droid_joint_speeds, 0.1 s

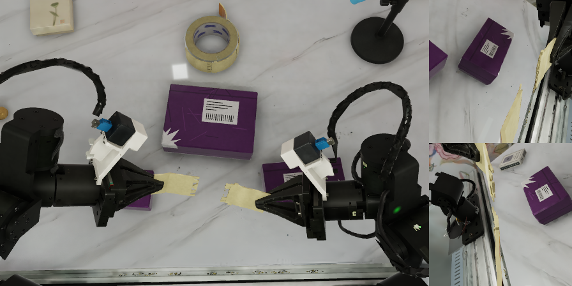R joints 24 49 25 -7 -58 9, 152 -76 181, 4 96 -28, 80 -20 -56, 2. L joints -24 54 44 -35 50 8, 175 87 210, 11 -88 -47, -84 -33 43, 2. Camera -1 5 851, 35 -1 -94, -2 -100 0

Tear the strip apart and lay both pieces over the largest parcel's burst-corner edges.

[0.08, -0.17, -0.12, 0.21, 0.20, 0.58, 1.00, 0.29, 0.42, 0.12, -0.09, 0.22, 0.03, 1.00]
